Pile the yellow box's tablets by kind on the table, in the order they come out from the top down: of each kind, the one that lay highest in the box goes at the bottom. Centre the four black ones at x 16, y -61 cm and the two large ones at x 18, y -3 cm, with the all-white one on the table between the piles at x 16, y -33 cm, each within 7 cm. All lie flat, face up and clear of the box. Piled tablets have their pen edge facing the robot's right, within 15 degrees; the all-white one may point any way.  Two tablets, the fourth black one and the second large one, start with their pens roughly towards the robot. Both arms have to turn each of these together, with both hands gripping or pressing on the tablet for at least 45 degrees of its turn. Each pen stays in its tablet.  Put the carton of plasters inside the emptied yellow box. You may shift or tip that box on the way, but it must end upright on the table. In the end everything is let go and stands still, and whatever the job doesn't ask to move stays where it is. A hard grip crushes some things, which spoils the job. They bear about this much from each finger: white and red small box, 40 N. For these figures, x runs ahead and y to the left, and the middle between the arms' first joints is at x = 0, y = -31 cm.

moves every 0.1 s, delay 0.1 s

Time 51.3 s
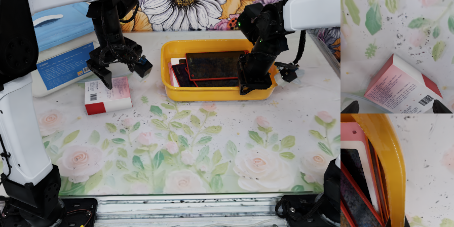C548 R554626379489598515503516401008 L468612378503600501437502422082

L499489492496499501500
L499493492496499501500
L498497491495499502500
L499498492495499501500
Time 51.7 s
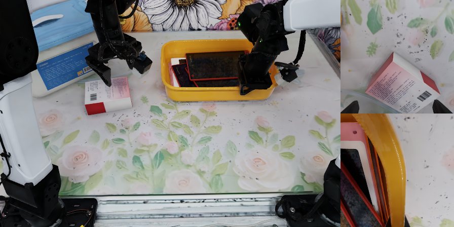C548 R554626379489598515503516401008 L468610378503600500437502422082

L499497493496499501500
L499498494496499501500
L499498494496499501500
L500499495497499501500
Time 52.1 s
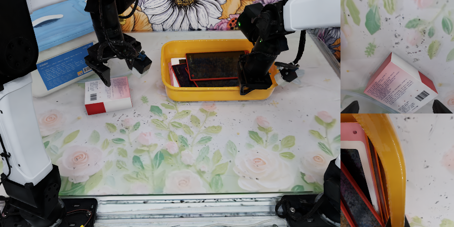C548 R554626379489598515503516401008 L468609377502600499437501422082

L500501496497500501500
L500503497
L501503499
L501503500
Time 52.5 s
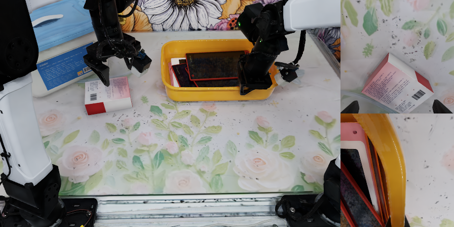C548 R554626379489598515503516401008 L468608376502600498438499422082

L501503501
L501503501
L501503501
L500503500
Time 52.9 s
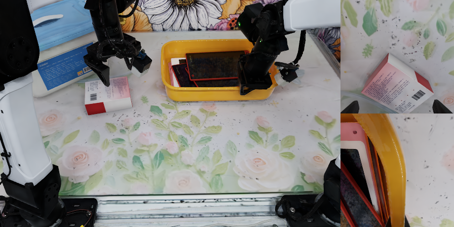C548 R554626379489598515503516401008 L468609376502600497437499422082

hold
hold
hold
R499500501501500501540 L504501503500494498494
R499500501501500501540 L508500507500489497494
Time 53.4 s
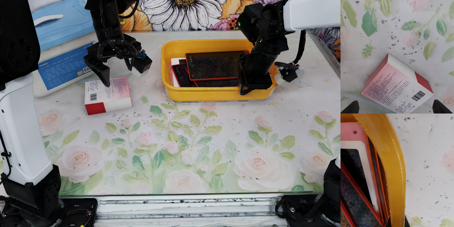C548 R555626379492599515503515401022 L468609376501600497438498422079

R495497501501499503527 L512500510500484495488
R489494502502498505500 L515499512500481494488
R489481500502498506500 L516498511500480493488
R490467499502498506500 L517497512501480493488
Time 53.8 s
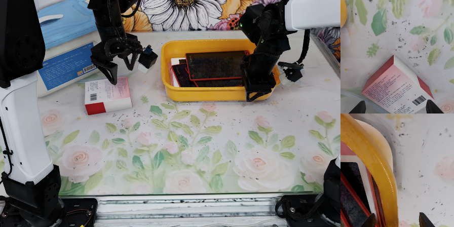C548 R558626378495599513502513401049 L471609378505600496451499413064

R492456500503495506500 L517497513501479493488
R494451500504493505500 L517497513501479492492
R496462504503486503500 L517498514501479492500
R498474509503480501500 L517498514501479492500
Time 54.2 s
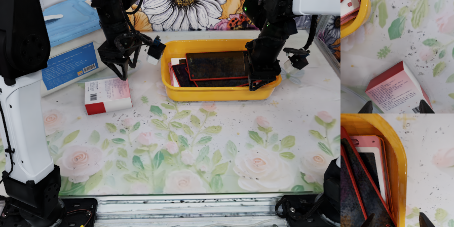C548 R558613380494599516505516401049 L475609381510599498469501405051

R498485515503474500500 L518498515501479492500
R498493519502471499500 L518497516501479492500
R497498522502469498500 L519497516502479492500
R496499523503468498500 L519497516502478492500
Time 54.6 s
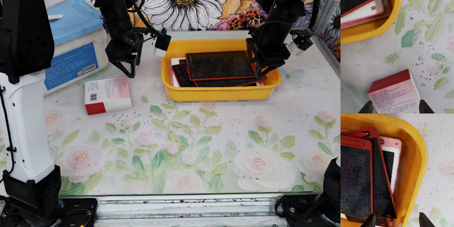C548 R561609385495599516526517405049 L478609384515599500488502401051

R495499522504469498500 L520497517502477492500
R494499521504471499500 L521498519502475491500
R493501520504473500500 L522498521502474490500
R493503520503475500500 L522498522502472490500
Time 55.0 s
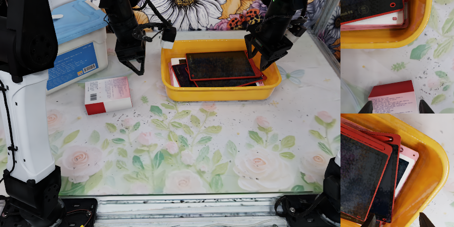C548 R562608390496599517549517414049 L483610387520598504511502401051

R493503520504476500500 L523498523502472490500
R493503521504477500500 L523497524502471490500
R493503521504477501500 L524497524503471489500
R493502522504477501500 L524496525503471489500
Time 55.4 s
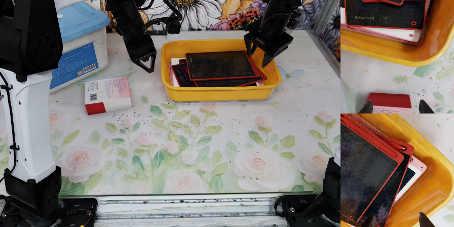C548 R564609394497599517564515425049 L488611390524597508537499407051

R493503522504477501500 L523496525503471489500
R492503522505477501500 L523498525503471489500
R492503522505477501500 L522498525503470490500
R492503522505477501500 L522497526503470490500
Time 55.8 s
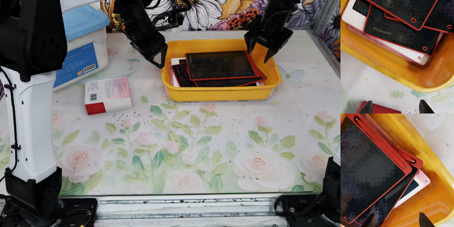C548 R565609399497598517577513437049 L494611394528595515560495420051

R492503524505477501500 L520498527503470491500
R492503523505477501500 L519497528504470491500
R492503523505476501500 L519495529505469491500
R492503523505476501500 L519493530506469491500
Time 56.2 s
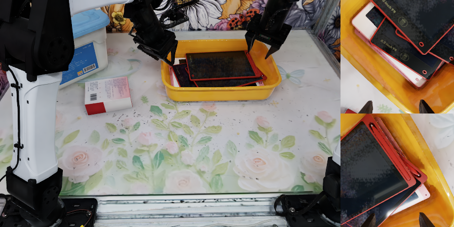C548 R567610403497598518587511452049 L500613398528594521579490439051

R492503523505477501500 L520493531506469491500
R491504523505477501500 L519493531506469491500
R491504523504477501500 L518493531506469491500
R491504524504477501500 L517493530506469491500
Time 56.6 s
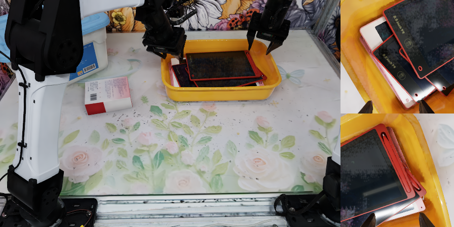C548 R568611408497598519595509469049 L506613402527592529591484463051

R490503519504482503500 L512492526506477493500
R490503516504483503500 L510492524506478494500
R489503515504484503500 L509492523506479494500
R488503518504484503500 L510493524506480495500
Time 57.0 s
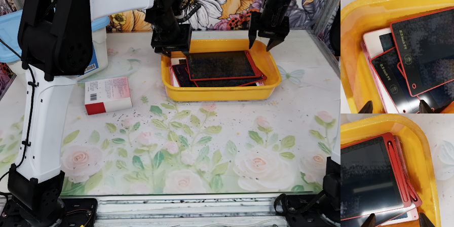C548 R569611411498598520598506482049 L510614406525591534596480483051

R488503516504487504500 L508493520506485496500
R488504515504488504500 L506494519506487496500
R489503514503488504500 L504494518505487497500
R488503516504488504500 L506493519506486496500
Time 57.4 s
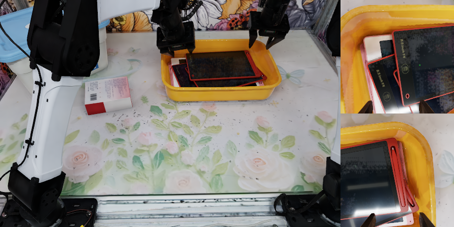C548 R570611413498598520599504491049 L512614408523590537597477495051

R488503516504488505500 L508493519506486496500
R488504514504489505500 L507495516505487497500
R488503513504491505500 L504494515505490498500
R486503512503493506500 L501494513505493499500
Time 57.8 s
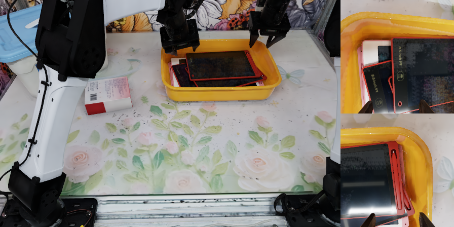C548 R571611414498598520600503497049 L515614411522589540596474504051

R485502511503494506500 L498495510505495500500
R485503511503495506500 L498495510505496500500
R486503510503495506500 L498495510505497501500
R486503510503495506500 L499495510505497501500
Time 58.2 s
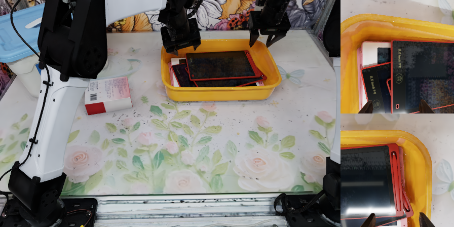C548 R571611415498598520600503499049 L514614411521589541596474507051

R486503509503496506500 L500495509504498500500
R488501508503497505500 L501495508504499499500
R491499506503498504500 L501497505
R494499503502498503500 L501499503
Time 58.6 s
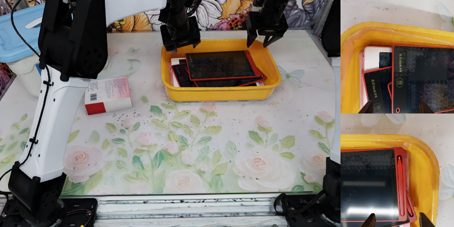C548 R569612417493597522600506501049 L514612413520587544596474508051

R496500501
R498500499
R500501497 L499502498
R501501497 L498502498
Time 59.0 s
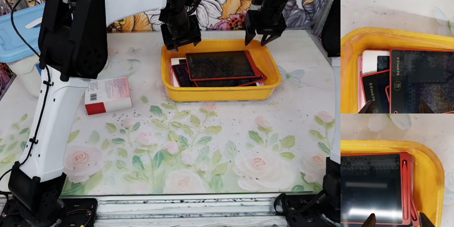C548 R568612418491597523600508503049 L515612414521587546596473507051

R501501497 L498502498
R501501497 L499501498
R501500497
R501499498
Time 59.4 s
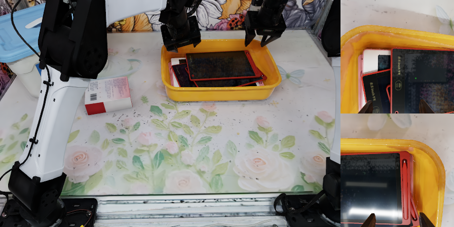C548 R568613417491597522600508502049 L514613414520587545596474508051

R501497499
R501497500
R501497500
R500497500
R500497500
R500497500
R501497500
R501501501 L500502501
R501505502 L500506502
R501512502 L500514503
R501519503 L501521503
R500523503 L502528503
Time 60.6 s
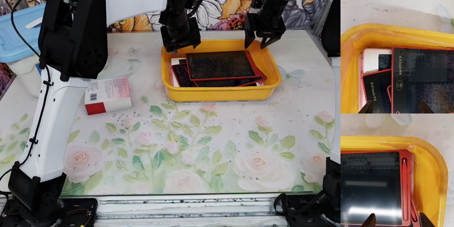C548 R568616416492597521600508502049 L514616413519588544596475508051

R499522505 L503528505
R499517506 L504523506
R499514507 L505519507
R499512508503501500500 L505517507
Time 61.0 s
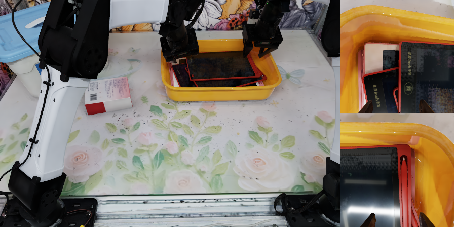C548 R568623416492598520600508502049 L514622412519588544596475508051

R499512506 L504518506
R499512505 L503518505
R500514503 L503517505
R500513503 L503518504
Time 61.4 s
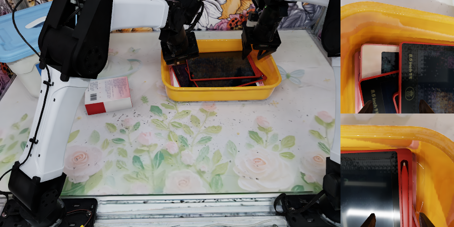C548 R568625417492597522600508503049 L514625413520587545596474508051

R500513503 L503518504
R500513503 L502518504
R500512502 L502517503
R499511502 L502515503
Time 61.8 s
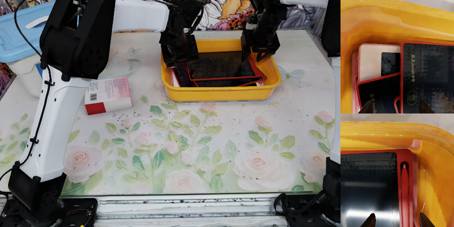C548 R568627417492597522600508503049 L514627413520587545596474508051

R499508502 L502512503
R500508502 L502511503
R500508501 L501511502
R500508501 L501511502
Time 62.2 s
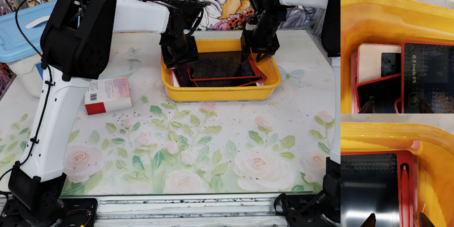C548 R568627417492597523600508503049 L514628414521587546596473508051

R500508500 L501510501
R500507500 L500506501
R500507500 L500505500
R500505500 L499505500
